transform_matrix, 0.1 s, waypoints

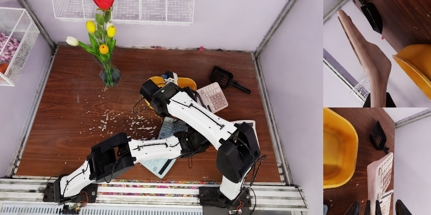R 351 -154 188, 57 -60 -56, 6 -64 76, 45. L 325 -212 131, 94 -22 -27, -6 67 -74, 14. Camera -19 -35 840, 44 -1 -90, 2 -100 2
right matrix: 0.817 0.062 0.574 0.351 0.472 -0.644 -0.602 -0.154 0.332 0.763 -0.555 0.188; gripper: 0.045
left matrix: -0.345 -0.059 0.937 0.325 -0.706 0.674 -0.217 -0.212 -0.618 -0.737 -0.274 0.131; gripper: 0.014

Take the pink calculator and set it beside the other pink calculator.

right matrix: 0.819 0.058 0.571 0.362 0.467 -0.645 -0.605 -0.165 0.333 0.762 -0.555 0.169; gripper: 0.046
left matrix: -0.344 -0.062 0.937 0.325 -0.710 0.670 -0.216 -0.211 -0.615 -0.740 -0.274 0.131; gripper: 0.000
